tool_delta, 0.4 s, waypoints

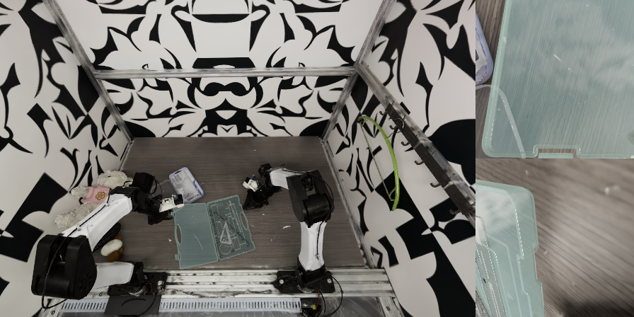R 37 870 410, -62 75 -22, 72 66 21, 9. L -282 807 349, 37 92 14, 28 3 -96, 20. Camera 889, 0 78 62, 100 0 0

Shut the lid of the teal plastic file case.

R497503507500500502499 L542500463499491497497
